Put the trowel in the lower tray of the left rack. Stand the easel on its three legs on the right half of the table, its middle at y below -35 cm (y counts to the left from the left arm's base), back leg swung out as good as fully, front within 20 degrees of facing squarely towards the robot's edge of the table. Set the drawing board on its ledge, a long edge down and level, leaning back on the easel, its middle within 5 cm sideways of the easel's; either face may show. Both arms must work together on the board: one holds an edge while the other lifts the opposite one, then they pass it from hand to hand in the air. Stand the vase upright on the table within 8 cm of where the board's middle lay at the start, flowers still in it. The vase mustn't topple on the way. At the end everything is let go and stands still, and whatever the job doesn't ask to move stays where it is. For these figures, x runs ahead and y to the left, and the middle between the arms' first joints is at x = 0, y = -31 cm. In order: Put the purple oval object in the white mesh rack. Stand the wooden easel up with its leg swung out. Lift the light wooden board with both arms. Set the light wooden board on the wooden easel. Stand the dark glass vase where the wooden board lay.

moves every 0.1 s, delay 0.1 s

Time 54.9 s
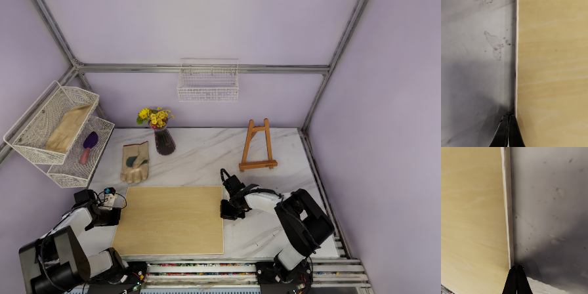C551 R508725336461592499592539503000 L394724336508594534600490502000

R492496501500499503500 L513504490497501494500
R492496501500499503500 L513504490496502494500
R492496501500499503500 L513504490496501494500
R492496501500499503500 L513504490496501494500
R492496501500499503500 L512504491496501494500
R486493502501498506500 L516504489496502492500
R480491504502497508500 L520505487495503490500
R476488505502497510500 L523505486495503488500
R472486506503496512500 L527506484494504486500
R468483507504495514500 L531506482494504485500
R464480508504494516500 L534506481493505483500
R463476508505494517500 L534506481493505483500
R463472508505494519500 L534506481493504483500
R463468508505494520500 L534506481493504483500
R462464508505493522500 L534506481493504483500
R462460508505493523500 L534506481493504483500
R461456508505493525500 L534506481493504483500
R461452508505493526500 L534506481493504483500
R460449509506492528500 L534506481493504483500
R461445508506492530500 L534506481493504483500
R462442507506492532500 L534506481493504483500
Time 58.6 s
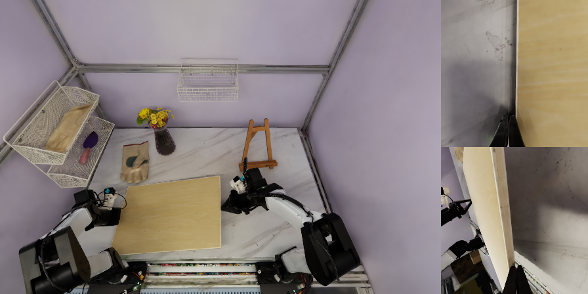C551 R505701336423564499564577497000 L394724336507594535600491502000

R473447490504490529500 L536506481493505482500
R474446490504491528500 L537506481493505481500
R473445492504491527500 L538506480493505481500
R474448491504491526500 L540506480493506480500
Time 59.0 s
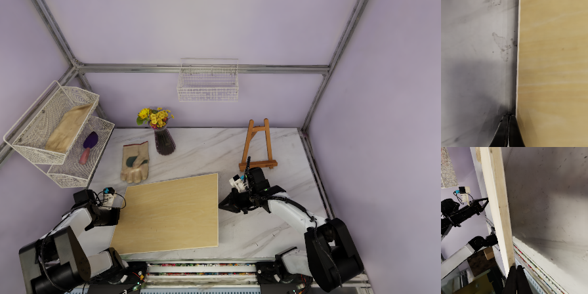C551 R502695335415552500552585495000 L393724336505594535600493503000

R475451491503492524500 L541506480493506480500
R476455489502492522500 L542506480493506479500
R476459489501493520500 L543506480493506479500
R476462488501494519500 L543506480493506479500
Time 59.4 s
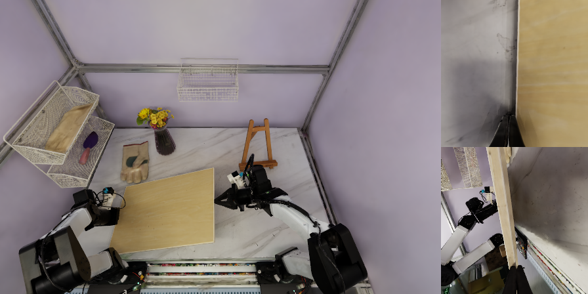C551 R498686336407537501537593493000 L392724337504594535600495504000

R476467488500494517500 L544506480493506478500
R478473487499494514500 L544506480493507478500
R480479487499494511500 L545506480493507478500
R484489487498495507500 L545506480493507477500
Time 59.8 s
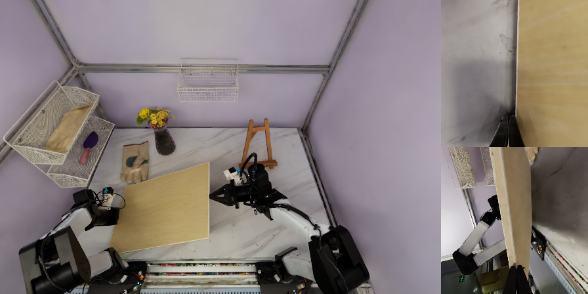C551 R494676337402522501522598495000 L391724337503594535600496504000

R487496488497496504500 L545506480493507477500
R488500488496497503500 L546506480493507477500
R487501488495497503500 L546506480493507477500
R487502489494497503500 L546506480493507477500
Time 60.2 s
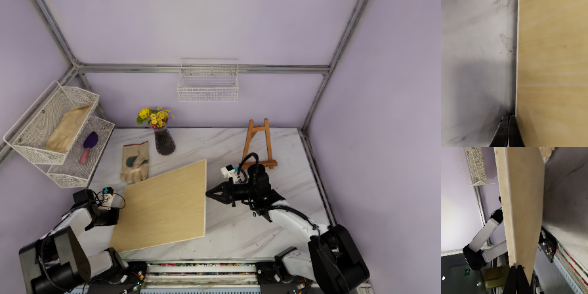C551 R491671336401514500514599496000 L391724337503594535600496504000

R488505489493497501500 L546506480493507477500
R490509490493497499500 L545506480493506477500
R492513490493498498500 L545506480493506477500
R494515491493498497500 L545506480493507477500
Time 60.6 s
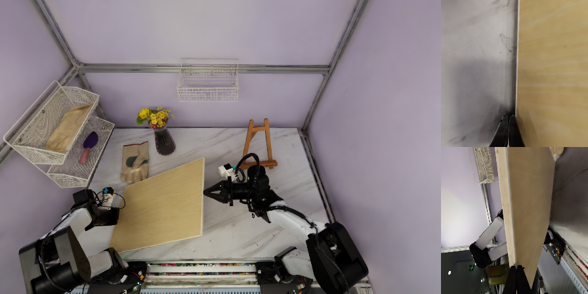C551 R489668336400509499509600497000 L391724337503594535600496504000

R494516491493498496500 L546506480493507477500
R494516491493498496500 L546506480493507477500
R495517491494498495500 L545506480493506477500
R495517491494498495500 L545506480493506477500
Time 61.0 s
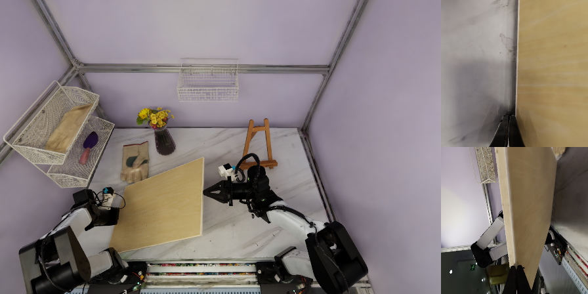C551 R489668336400508499508600497000 L391724337503594535600496504000

R495517491494498495500 L546506480493507477500
R495520492495498497534 L540506483493506478500
R496524493496498498534 L534506486494506478500
R496528493495498499523 L530506488494506480500
R499520498498500503500 L519504490495504487500
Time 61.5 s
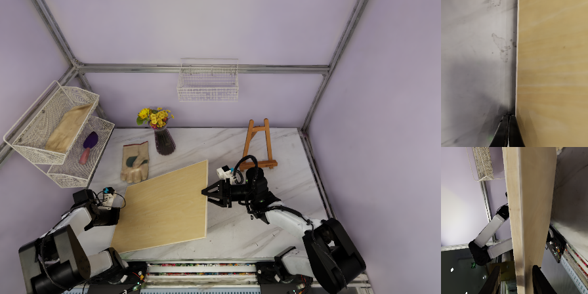C551 R488673334401510496510599492033 L393724337508593535600491503000

R500500500500500500500 L500500500500500500500
R500500500500500500500
R500497500 L500499499
R500493501503500501500
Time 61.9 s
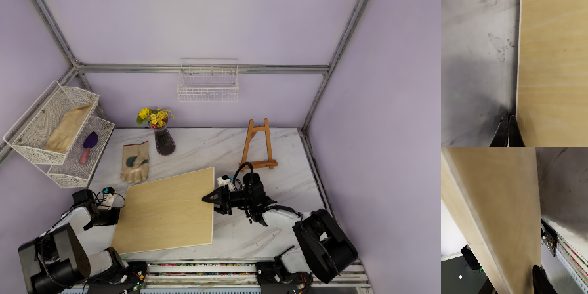C551 R488682333401513495514597482033 L393724337509593535599489503000

R500492501504500502500
R500492501504500502500
R499491501504500502500
R499491501505500502500
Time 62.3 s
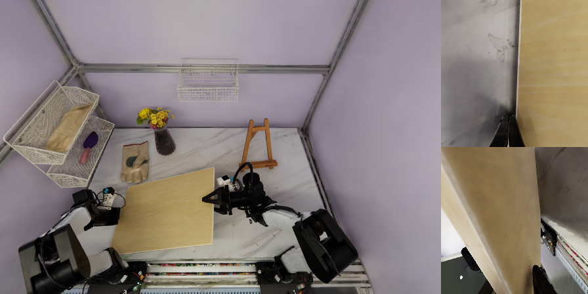C551 R488682333401514495514597481033 L394724337509593535599490503000

R499491501504500502500
R499491501504500502500
R499492501504500502500
R499491502506504500500
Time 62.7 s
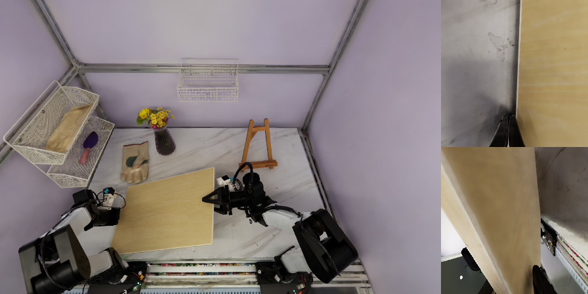C551 R488682333401514495514597481033 L394724336508593535599490503000

R499490502509508499500
R500492503511514496500
R501497505511520493500
R503505508509524491500 L499500502
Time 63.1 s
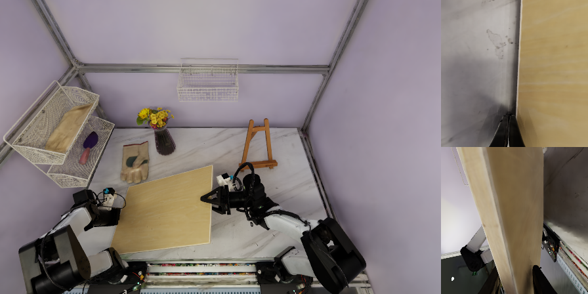C551 R487677332401513500513599490033 L394724336509594534599490503000

R504509511509526490500 L499499502
R505511514508528489500 L499500502
R505512515508529488500 L499500502
R506512516509530488500 L499499502
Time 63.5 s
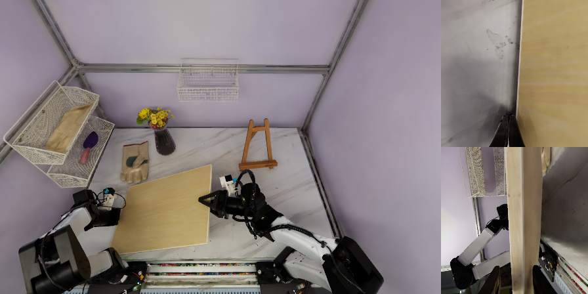C551 R486674331404517522518598500033 L394724336509594534599490503000

R508514517509531488500 L499499502
R510515518509532488500 L499500502
R511513519509533488500 L499500502
R512511519509530489500 L499500502
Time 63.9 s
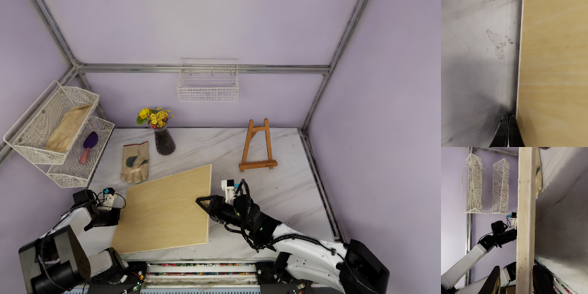C551 R484675331413522545527596505033 L394724336509594534599490503000

R513508519508527490500
R512506519505521493500
R511504517503515495500
R508503514502510496500
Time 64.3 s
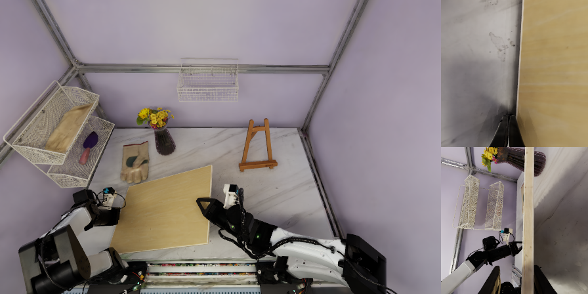C551 R486677332425523562535594507033 L393724337508593535600491503000

R505503510501507497500
R503503508500505498500
R502502507500504498500
R501501505500503499500
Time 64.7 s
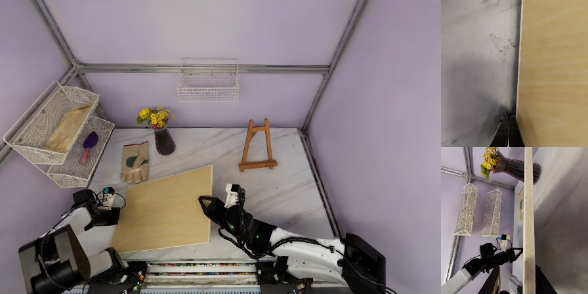C551 R488677334429524566537593506033 L393724337508593535600491503000

R500501503 L502500499
R500501502 L502500499
L502500499
L502500498
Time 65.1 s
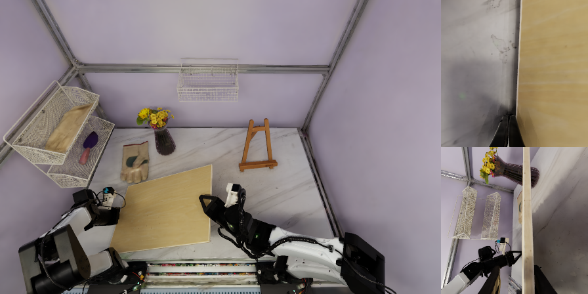C551 R488677335431524568537593505033 L393724337507593535600491503000

L502500498
L502500498
L502500498
L502500498
L502500499
L502500499
L502500499
L502500499
L502500499
R499491501500499499466 L487490494500501505500
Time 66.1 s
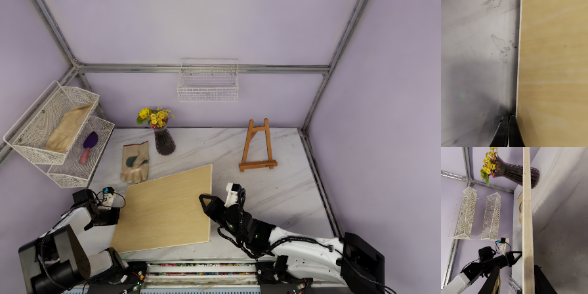C551 R488677335431524568537593505033 L393724337507593535600491503000

R498481502500499499466 L473480489500500512500
R499482502500499500486 L468477489500501514500
R498476502501500506492 L467478495502501516500
R499481501501500507492 L467482501502502517500
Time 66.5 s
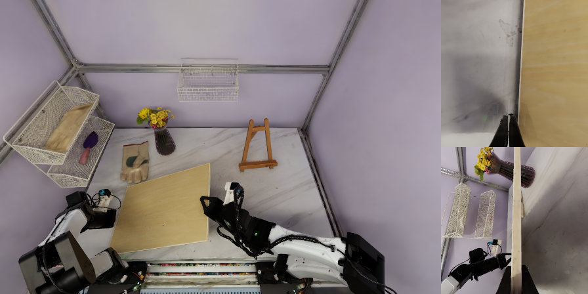C551 R488677335432530567544590505008 L391720332507594532600491503000

R499481501501500507492 L468485502502501517500
R499481501501500508492 L469485504503500517500
R499481501501500508492 L468484506504500517500
R499482501501500508492 L468484507504499517500
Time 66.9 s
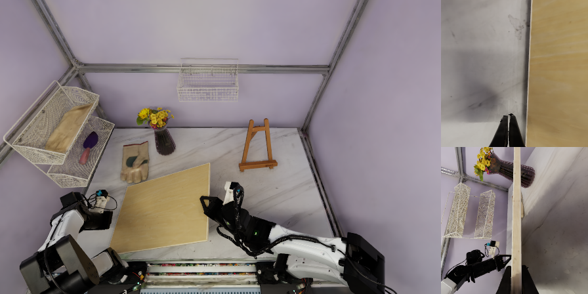C551 R488677335432530567544590504008 L389718330504595531600495501000

R499482501501500507492 L467484507504499517500
R498483501502500507492 L467484507504499517500
R498483502502501507492 L469486508504499516500
R498484502502501507492 L472487509504499514500
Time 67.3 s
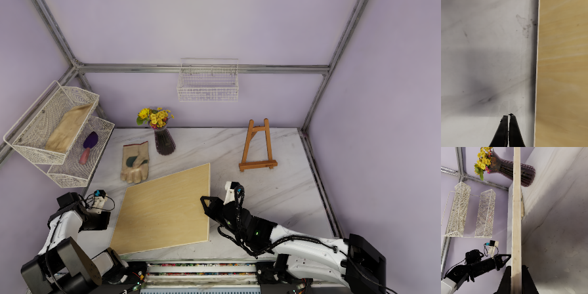C551 R488677335431530566544590504008 L386717329501595531600499501000

R498485502502501506492 L474488510504499514500
R498487502502501506492 L474488510504498513500
R498490502502501504492 L474489510504498513500
R499494502501501503492 L475489510504498513500
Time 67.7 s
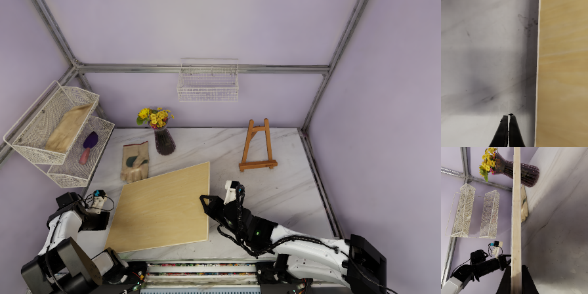C551 R487674335430527566540591505008 L386716329500595531600500500000

R500498501 L477490510505498512500
L482492509504499510500
R501503500 L487494507503499507500
R501503500 L493496505502500504500
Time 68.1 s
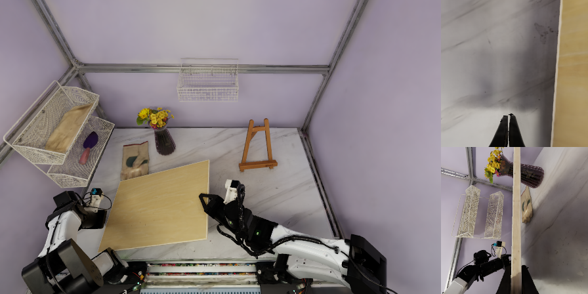C551 R487672335430524567537593506008 L381714330491594533600509502000

R501503500 L497498503
R501503500
R500503500
R500503500
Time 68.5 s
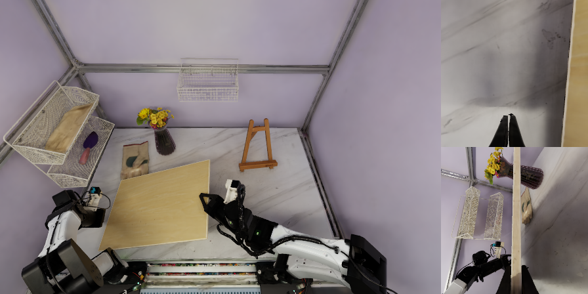C551 R487672336430524567538592506008 L379714332488593534599512502000

R500503500
R500503500
R500503499
R500503499
R500503500
R500503500
R500503500
R500503499
R500503500
R500503499
R500503500
R513500500500499501492 L507489499501500496500
R527498500500499503492 L512476498501500494500
R540496502499499505492 L521472498503499489500
R545496502499498506492 L528475497503499485500
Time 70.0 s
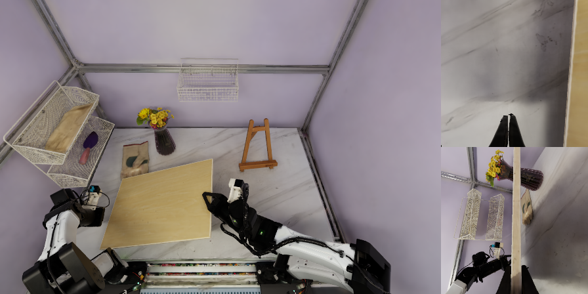C551 R490671336430523567536593505008 L381711332490593535599510501000

R542500502498496505492 L537484493501499481500
R525508497497494502492 L530493492499499484500
R518513500494491500492 L530494494500499484500
R517515505492489500492 L531493496501499483500
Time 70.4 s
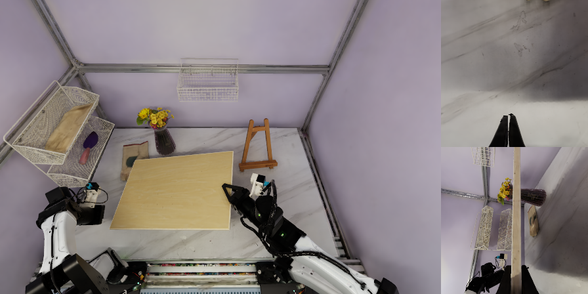C551 R507665342433514573526596506008 L388702331502592540600497502000

R524514511492489501492 L535491497502499481500
R516510505494491501492 L526492498502499485500
R510505505495488503492 L526492500501499485500
R506504506494485503492 L526491501501499483500
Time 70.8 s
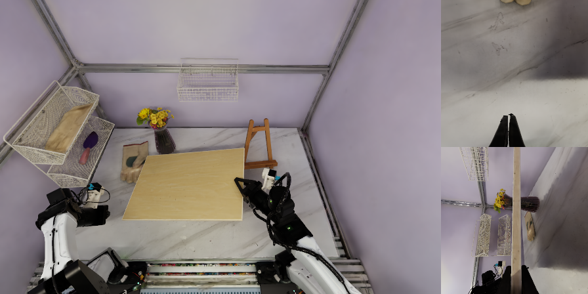C551 R518667349434516573524597500008 L395700330514590542599484502000

R513500514493484504492 L529488502502499481500
R509493510498488504492 L523491501502499485500
R509486510500488505492 L523491503501499485500
R508486510500486505492 L523489505501499484500
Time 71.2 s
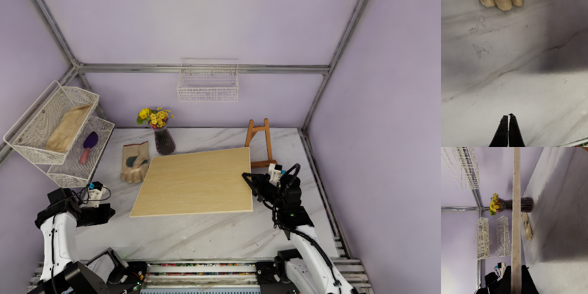C551 R526669356431520569520598492008 L401697331526586544596471502000

R513490516497485505492 L525487506502499481500
R510496511497489504492 L519490505501498484500
R510498510496488504492 L518491506500499484500
R511500510494487505492 L519489508500499483500
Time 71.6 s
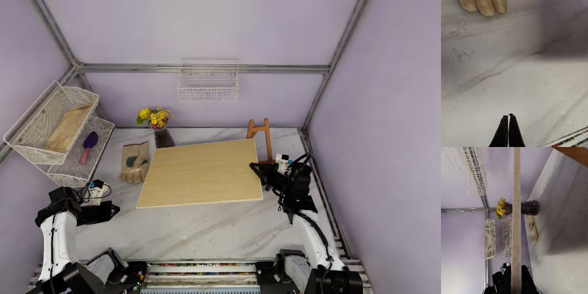C551 R533665364428517567516598493008 L406694333536581547591459501000

R516500516492486506492 L520486510500499481500
R512503509493490504492 L516489508500499484500
R511505507492490505492 L517486511500499481500
R511508507490489506492 L519483515501499477500
